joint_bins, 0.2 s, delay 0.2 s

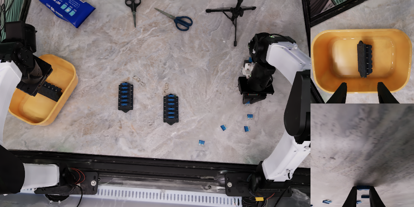R joints 0 113 73 -67 -1 1, 277 -298 15, -29 1 -96, -1 -100 0, 17. L joints 6 87 71 -63 -16 -56, 296 383 139, 15 30 -94, 89 -45 0, 45. Camera -2 -5 845, 31 3 -95, 1 -100 -3

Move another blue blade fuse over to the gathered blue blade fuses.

128 127 127 129 128 128 9 128 128 128 128 128 128 130
